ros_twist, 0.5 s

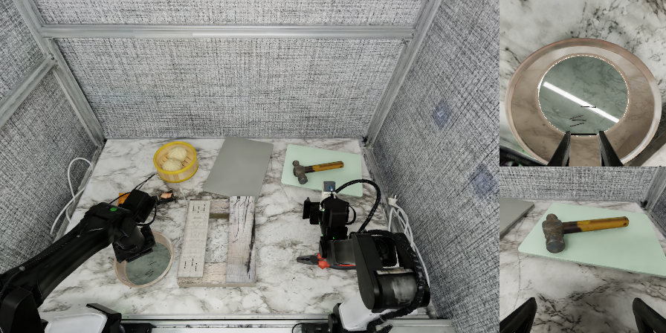R 386 -307 74, 90 -7 -42, -6 -100 5, 92. L 205 252 82, 11 8 -99, 49 -87 -1, 23. Camera -131 -64 872, 64 0 -77, 0 -100 0

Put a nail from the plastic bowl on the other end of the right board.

right_twist: {linear: {x: 0.000, y: 0.000, z: 0.000}, angular: {x: 0.00, y: 0.00, z: 0.00}}
right_gripper: {position: 0.092}
left_twist: {linear: {x: -0.012, y: -0.079, z: 0.004}, angular: {x: 0.03, y: 0.05, z: -0.57}}
left_gripper: {position: 0.016}
